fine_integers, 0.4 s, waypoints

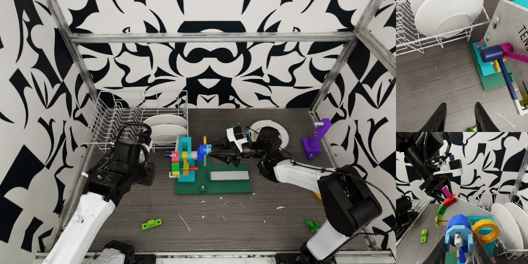R 305 14 257, 1 100 1, 100 -1 4, 30. L 262 233 212, 62 -17 -77, -26 -97 0, 33. Camera -125 73 887, 63 -2 -78, -1 -100 1
30529,1381,25701,-11897,-12297,-12516,2996,26249,23270,21181,28453,-3757,10296,3313

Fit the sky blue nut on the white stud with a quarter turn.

30081,1396,25790,-15091,-5812,-6291,1718,26244,23273,21166,28455,-3759,10292,3316
